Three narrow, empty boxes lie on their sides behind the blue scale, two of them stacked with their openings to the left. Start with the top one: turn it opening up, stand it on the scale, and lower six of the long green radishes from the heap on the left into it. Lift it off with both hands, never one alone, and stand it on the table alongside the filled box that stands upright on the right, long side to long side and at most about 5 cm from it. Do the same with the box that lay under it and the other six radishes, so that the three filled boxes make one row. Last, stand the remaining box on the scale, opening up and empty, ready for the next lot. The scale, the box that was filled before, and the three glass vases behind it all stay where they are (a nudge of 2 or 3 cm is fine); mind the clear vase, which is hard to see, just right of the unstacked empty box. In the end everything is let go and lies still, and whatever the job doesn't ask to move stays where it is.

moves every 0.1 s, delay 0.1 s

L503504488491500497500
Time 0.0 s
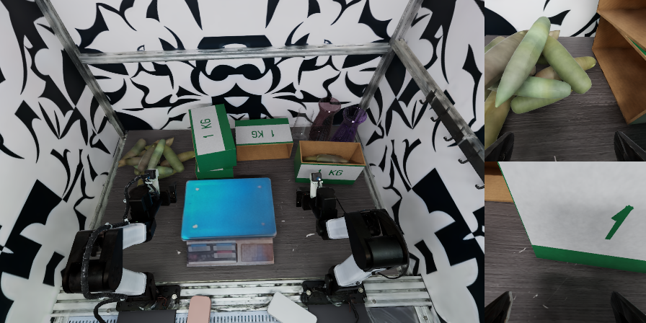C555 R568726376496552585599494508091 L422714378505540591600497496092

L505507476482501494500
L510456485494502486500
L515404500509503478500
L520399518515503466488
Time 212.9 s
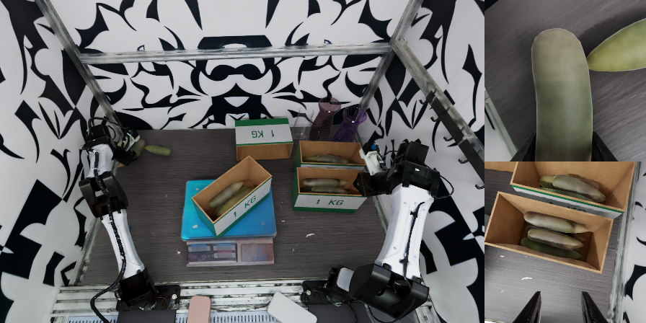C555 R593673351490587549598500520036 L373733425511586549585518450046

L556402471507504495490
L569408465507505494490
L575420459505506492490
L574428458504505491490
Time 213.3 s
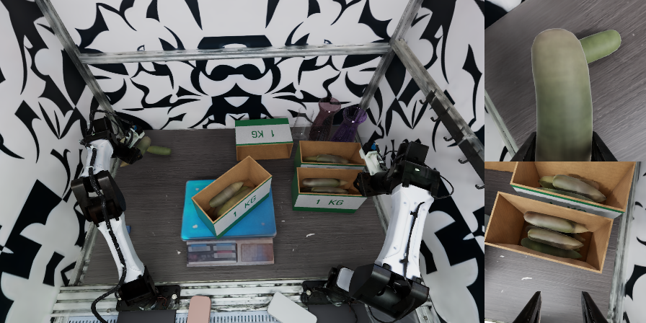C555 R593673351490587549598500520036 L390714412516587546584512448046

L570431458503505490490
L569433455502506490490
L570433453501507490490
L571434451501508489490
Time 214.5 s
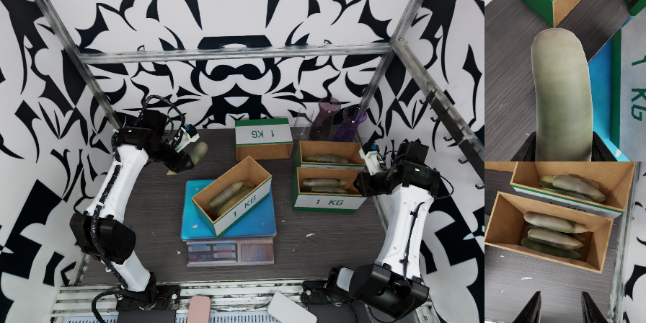C555 R593673351490587549598500520036 L457675375541586529568492427045

L566455450498503495490
L565473448496502499490
L558492450493501502490
L550499456493501503490
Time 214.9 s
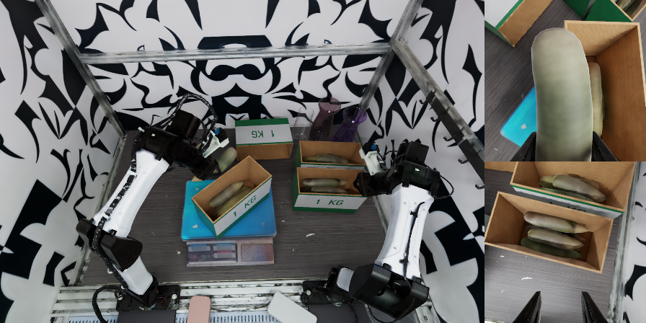C555 R593673351490587549598500520036 L482666360546586522560488421045

L534497473496499502490
L522494485499499501490
L508488496
L500483500503498498490
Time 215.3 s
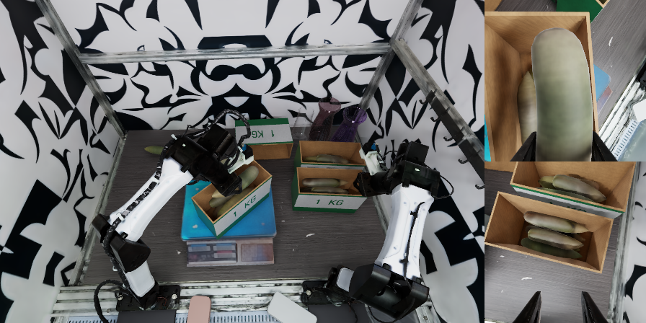C555 R593673351490587549598500520036 L496671349542590513558484420045

L498481501504498497490
L498481501503499497490
L498482500503499497490
L498482500503500497490
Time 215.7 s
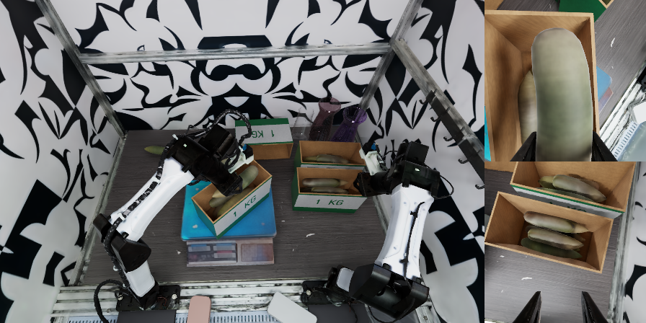C555 R593673351490587549598500520036 L496671349541590514560485421045

L498485500503500497490
L498490499
L498494498
L499494498
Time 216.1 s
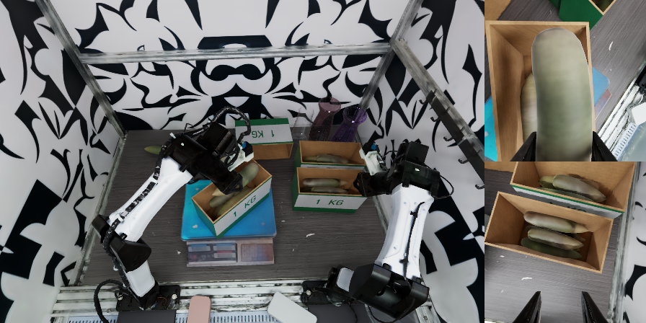C555 R593673351490587549598500520036 L496668350543589515559485421045

L499494498
L499494499
L499494499
L500495499
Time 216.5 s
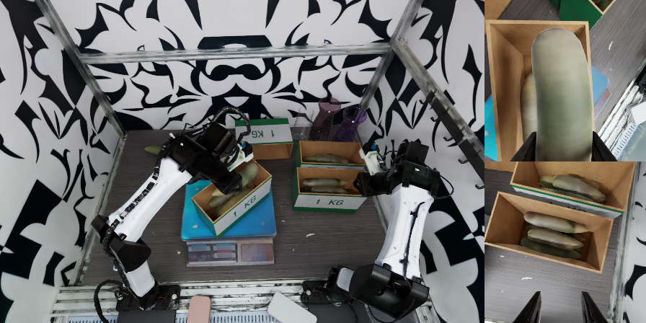C555 R593673351490587549598500520036 L495668349543589516559485421045

L501497499
hold
hold
hold
